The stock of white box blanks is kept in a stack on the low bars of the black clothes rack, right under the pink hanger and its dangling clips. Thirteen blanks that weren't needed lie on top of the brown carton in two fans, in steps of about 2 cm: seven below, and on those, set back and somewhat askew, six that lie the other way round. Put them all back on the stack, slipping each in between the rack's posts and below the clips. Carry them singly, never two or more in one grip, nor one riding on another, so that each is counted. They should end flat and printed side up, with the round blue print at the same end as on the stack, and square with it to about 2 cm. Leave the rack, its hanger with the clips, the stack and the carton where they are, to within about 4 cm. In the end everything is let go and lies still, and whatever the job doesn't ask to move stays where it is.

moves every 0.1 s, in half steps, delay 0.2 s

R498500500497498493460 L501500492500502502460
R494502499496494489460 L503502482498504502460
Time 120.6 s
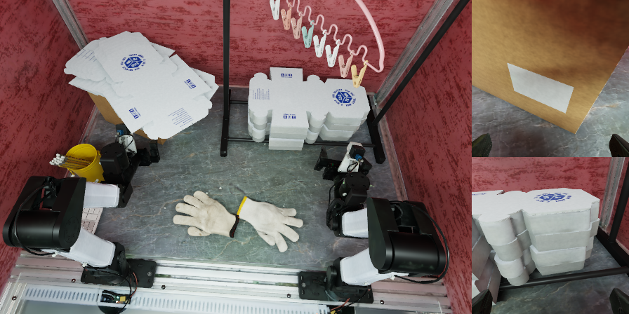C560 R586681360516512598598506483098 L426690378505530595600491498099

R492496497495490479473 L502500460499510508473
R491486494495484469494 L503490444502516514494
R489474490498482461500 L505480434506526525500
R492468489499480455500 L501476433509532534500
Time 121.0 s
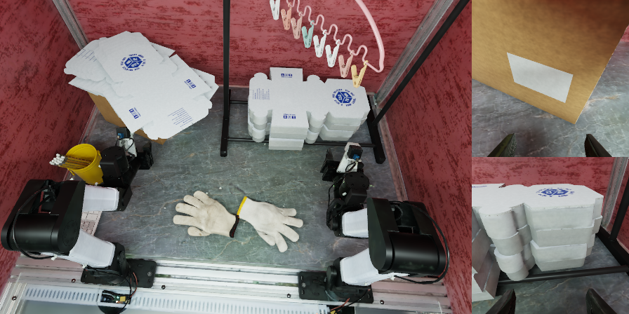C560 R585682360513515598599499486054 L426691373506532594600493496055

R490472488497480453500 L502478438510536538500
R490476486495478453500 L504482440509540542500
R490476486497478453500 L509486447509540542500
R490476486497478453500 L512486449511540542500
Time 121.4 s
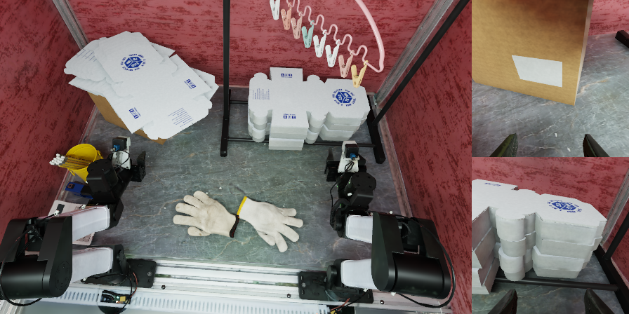C560 R585676359508512599598479495054 L424686363513528595598509484055

R490476488499478453500 L519486455511538542500
R489472490499478453500 L521482457511538542500
R489468490501478454500 L527474460513536543500
R489464492504478452500 L528472462514534541500
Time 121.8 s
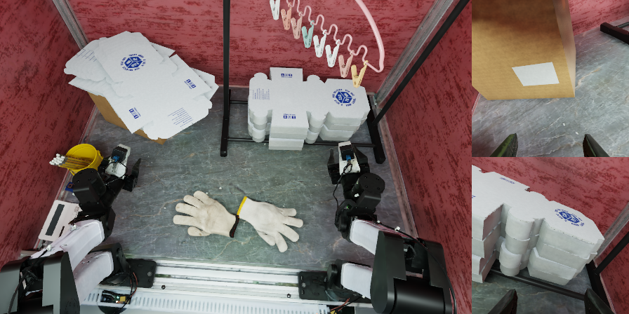C560 R585673356501511599591459503054 L424682357522523595591530471055

R489460492508478453500 L534470465514534541500
R491460492508480453500 L533466469516532541500
R491460492508480453500 L535458473518532541500
R491456492510480453500 L536444477522532542500
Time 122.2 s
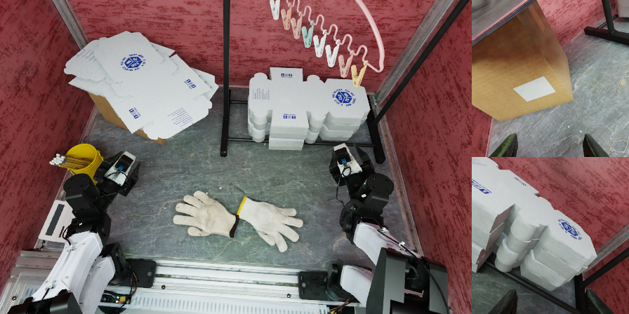C560 R585668355495510599580440510054 L427676351531520593578550463055

R493454493510480453500 L538434480526530543500
R491458491510480453500 L540434480528530541500
R491458491512480453500 L542436478530530541500
R489458490512480453500 L546434479530530539500
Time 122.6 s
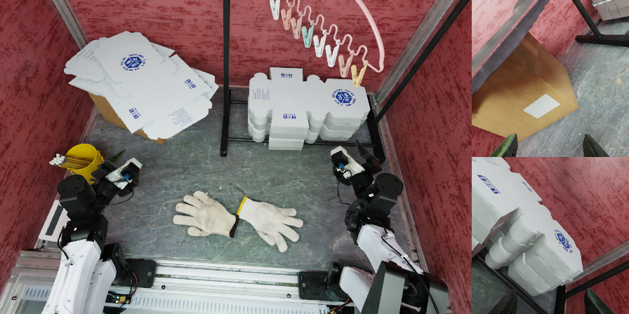C560 R585662353489508599564424513054 L431667349539515591561570462055

R491458491514480454500 L546430481532530540500
R489456490514480452500 L546426481534530540500
R489454490516480452500 L543428483536528540500
R490454488516480452500 L544426481538528539500
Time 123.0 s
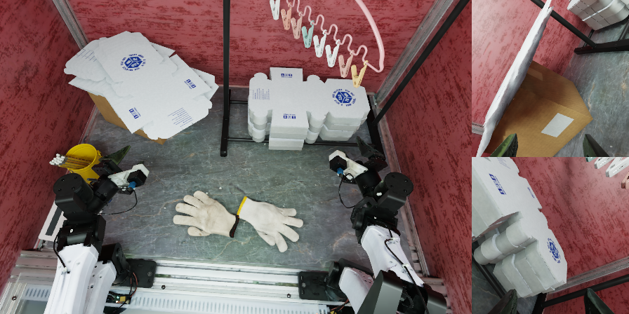C560 R585657352482506598545412513054 L437659347549511587541585466055

R492454489515484456500 L544426481539528537500
R494454489515484458500 L541426482537526534500
R493458491514486462500 L539430484536524530500
R495464491513490468500 L534442487530520525500
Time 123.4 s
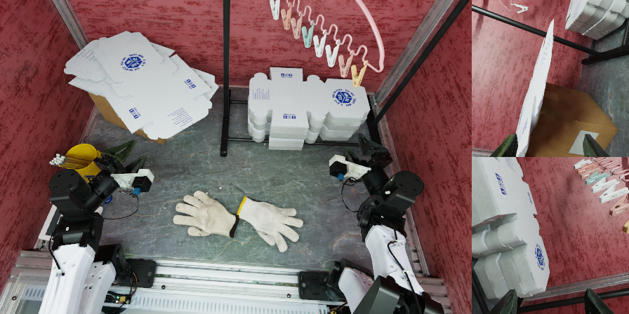C560 R585651351476503597525404509054 L443650345557506582522595478055

R495472493510492475500 L528454490523518520500
R495474493509494479500 L524456492521514518500
R497472495509494483500 L520456491520512513500
R499472496508496485500 L520458491518512511500
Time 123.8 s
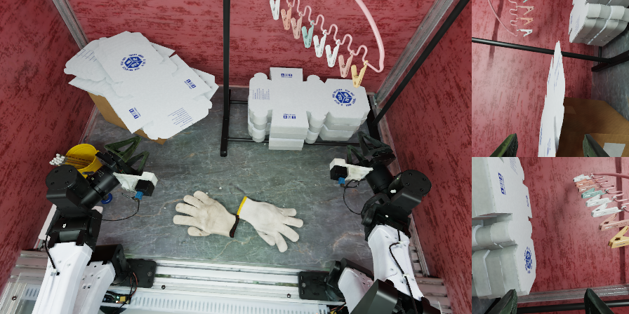C560 R585648350473502596512401506054 L446644344563504577510599487055

R499474496508496487500 L515464492517510511500
R501474496508496487500 L515462492517510509500
R501474496508496487500 L517460493517510509500
R499474496506496489500 L515462492517510507500
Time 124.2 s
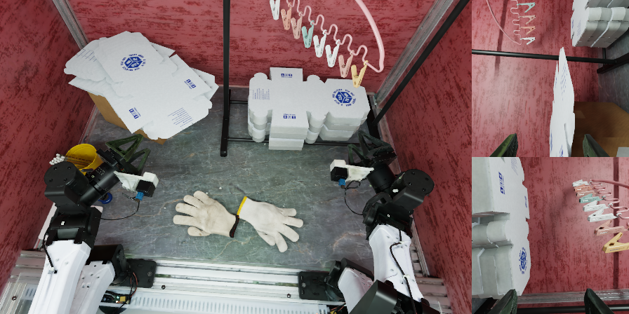C560 R585647350471502596507400504054 L448642344566503575504600492055

R498478498506498491500 L513466492513508506500
R498482498505498495500 L509470493512506504500
R500484498 L507472493510504502500
R500484498 L507474493508504501500
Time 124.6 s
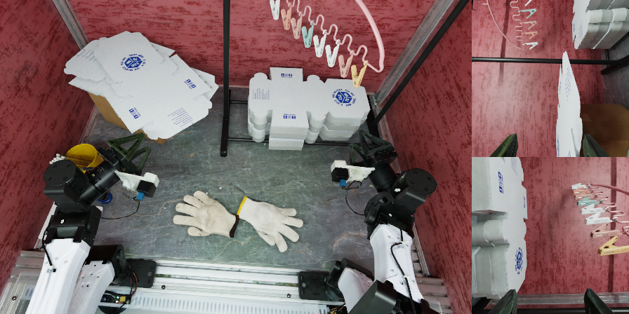C560 R585646350470501595504400502054 L449640344567502574502600496055

R500484498 L507476493508504501500
R500484498 L505478495506504501500
R500486498 L503486496
R500494498 L500494498
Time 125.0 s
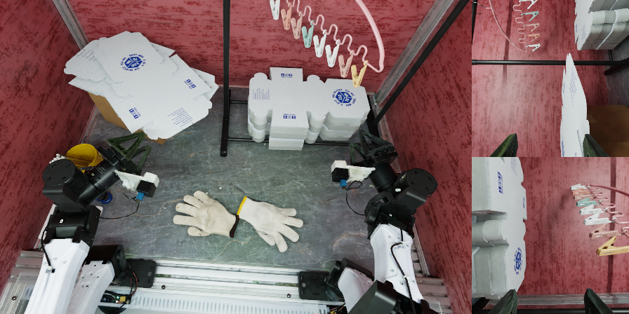C560 R585644350470500595503400501054 L450638343568501573501600498055

hold
hold
hold
hold
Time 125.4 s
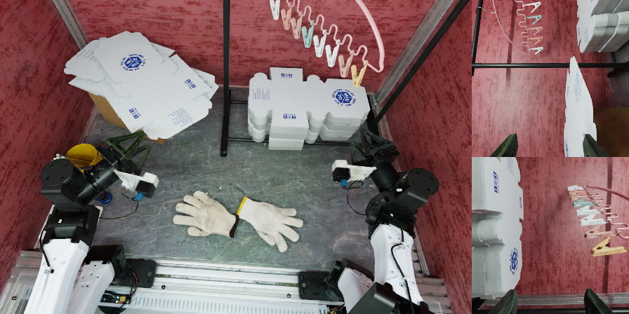C560 R585643350469500595502400500054 L451637343569500572501600499055

L499502504504498501500
L499502506508496499500
L502520514510494500500
L504542523509492497500
L513562532500492498500
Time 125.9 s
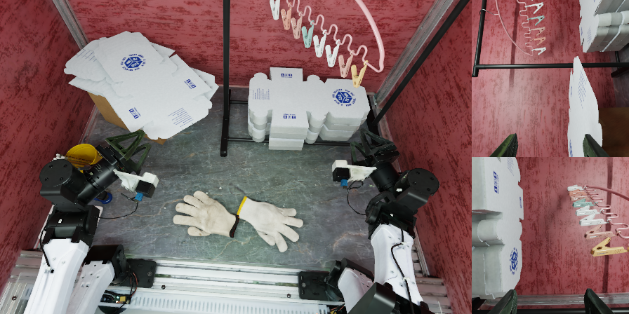C560 R585643350469500595502400500054 L451635343570497572501600504055

L516558537498492498500
L515540533500492498500
L511528530502492498500
L510520526502494498500
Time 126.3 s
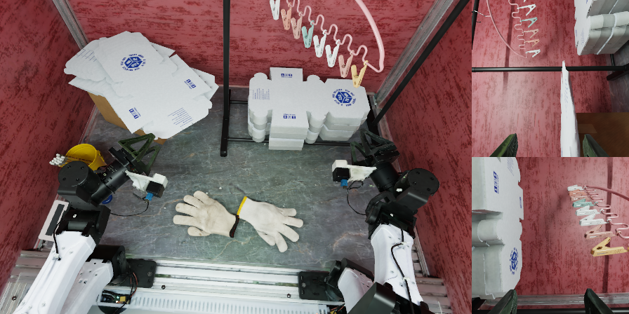C560 R585643350469500595502400500054 L455645347570499571501600501055

L511516522500494498500
L509518518
L504512511498494500500
L502512511
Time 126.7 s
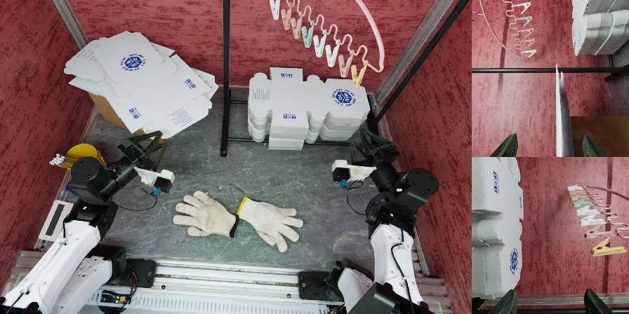C560 R585643350469500595502400500054 L458647351570499571501600501055

L504512511496496499500
L508510511
L506506511
L504500511
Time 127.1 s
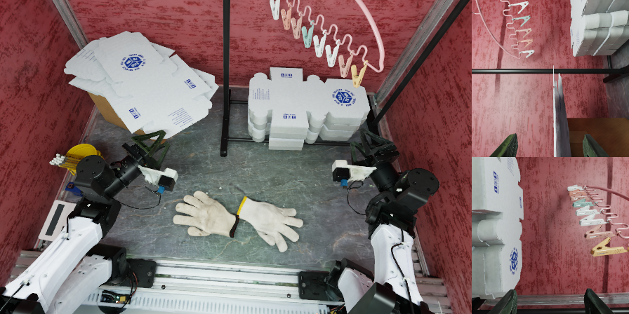C560 R585643350469500595502400500054 L459649352570500571501600499055

L501494508
L499488504
L497488504
L497490504
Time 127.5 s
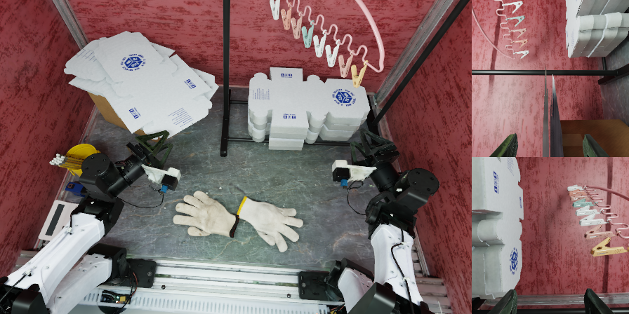C560 R585643350469500595502400500054 L460651353570501571501600497055

L497490504
L497490504
L498492502
L498496502
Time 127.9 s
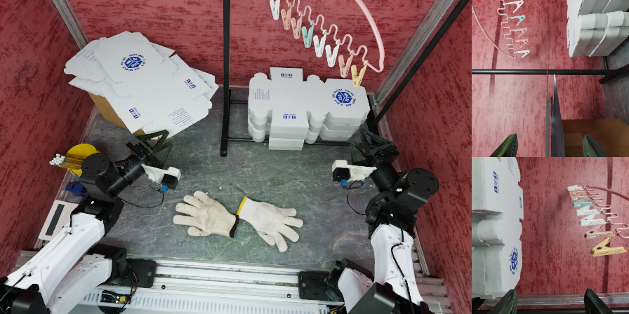C560 R585643350469500595502400500054 L460650353569501572501600498055

hold
hold
hold
hold
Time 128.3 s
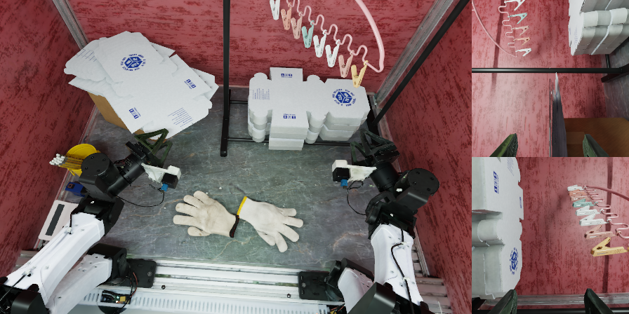C560 R585643350469500595502400500054 L460649354569500573501600499055

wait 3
L500498502498502500460
L499494504498502500460
L499494504498502500463
L499502504498502502484
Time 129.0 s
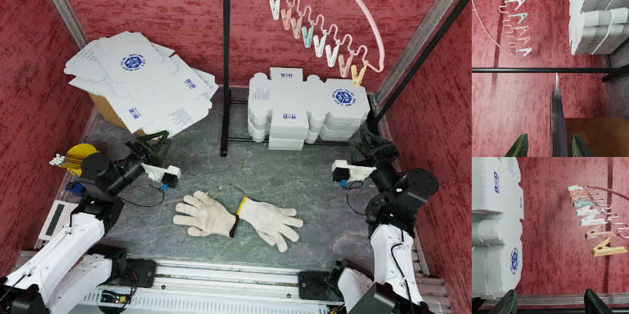C560 R585644350469500595502400501054 L460648354569500573501600499016

L500510502
L500512502
L500510500
L500510500
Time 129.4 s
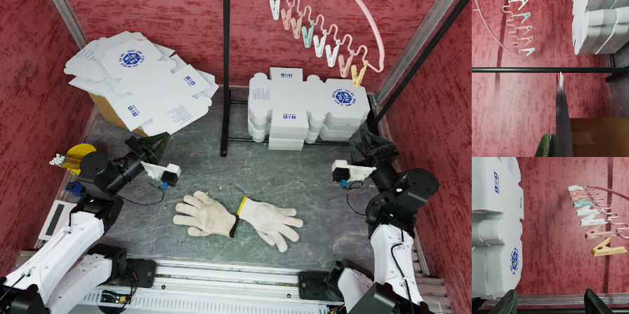C560 R585644350469500595502400501054 L460647354569499573502600500002

L500510500
L502508500
L502504500
hold
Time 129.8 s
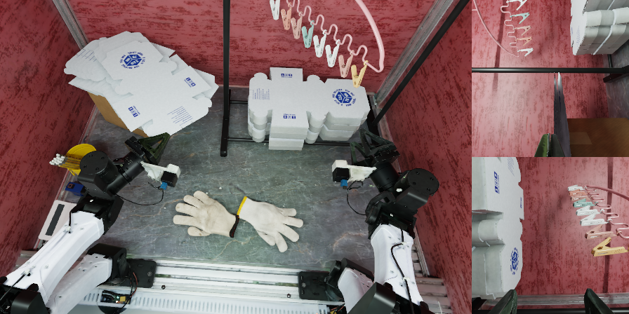C560 R585644350469500595502400501054 L460648354569500572501600498002

hold
hold
hold
hold
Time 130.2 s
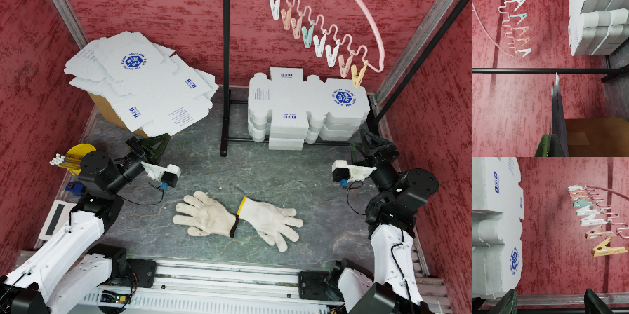C560 R585644350469500595502400501054 L460649354569501572501600498002

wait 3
R494500499498498500500 L500496500498500500499
R488502496498494500500 L500494500
R473500490496488501500 L499478494
R460496483496482501500 L500466486
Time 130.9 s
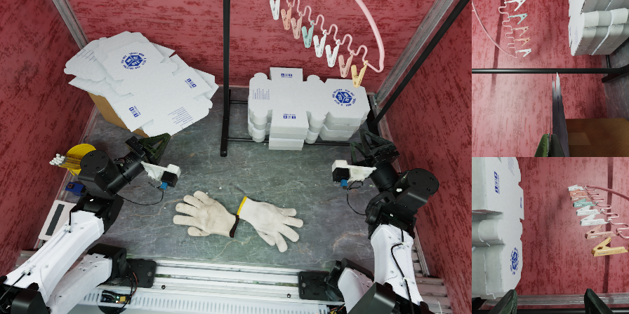C560 R584644349469500595502400501054 L460648354569501572500600498002

R447492475496476501500 L501456470500504498499
R438490472496472501500 L503458456500508498499
R432490469496468501500 L505476442496518499499
R430488469498468502500 L511486431494528499499
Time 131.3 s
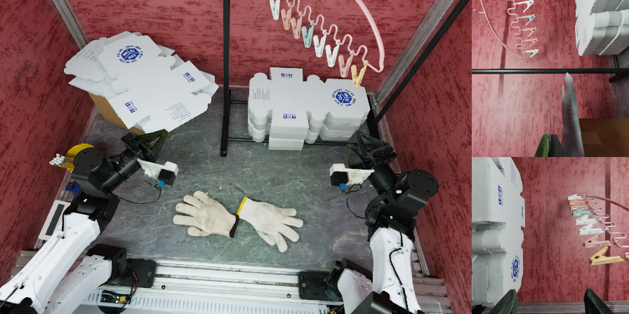C560 R579642346462501592502400502054 L460640351570498571501600502002

R430488467498468502500 L508496426492536501499
R432486467498468502500 L506500424492542501499
R435486465496466501500 L507504420492546501499
R435486465496466501500 L510508414490548498499
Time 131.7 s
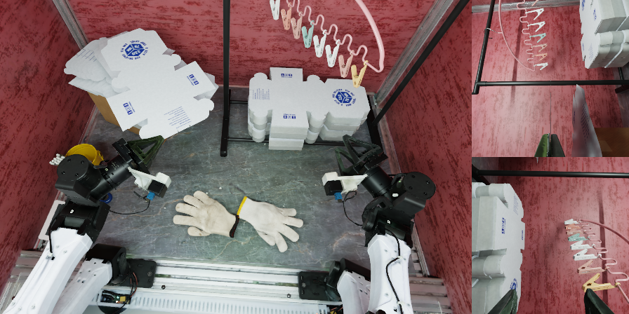C560 R569640342448500585501400501054 L459635341578496562501600505002

R435482463496466501500 L513510409488546498499
R435474463498466502500 L515514405488544498499
R437470462500466500500 L519520406486540500499
R437470462498466502500 L520526410484538499499
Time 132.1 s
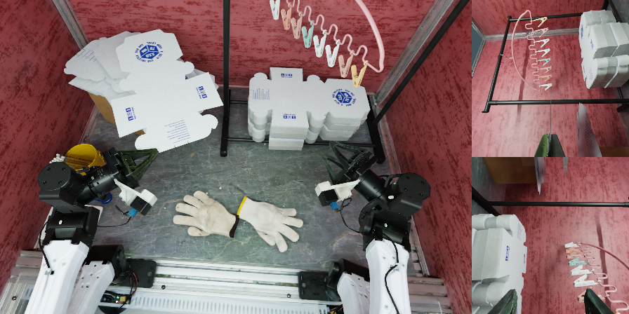C560 R559639337435501576501400502054 L460633329589496546501600506002

R440472460498466502500 L522530416482534499499
R440472458498464502500 L521534422480532499499
R444472459498466502500 L524536427482532499499
R446472461498468502500 L529538434482532501499
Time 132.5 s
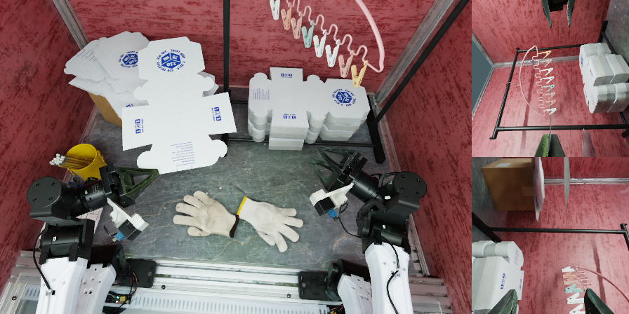C560 R550637332423501564500400502054 L463632315595497530501600508002

R462474472498478502500 L523534455482524499499
R470476475498482502500 L525534468484522501499
R475480480498484502500 L526532476488520502499
R475480480498484502500 L528534478488522502499
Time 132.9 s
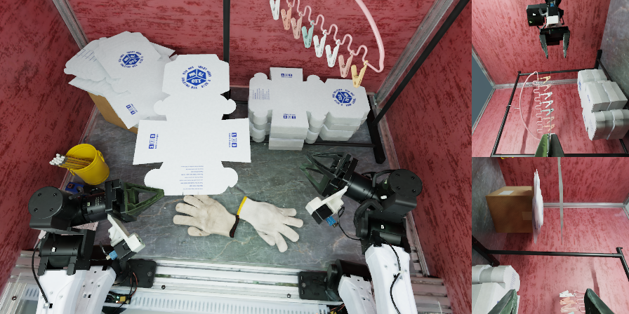C560 R544634328416501554500400501054 L467634305599498515501600506002

R477480480498484502500 L526532492488516502499
R479478482498488502500 L521534505488512502499
R480480485498488502500 L520534511488508502499
R484482485498490502500 L518532513489506502499
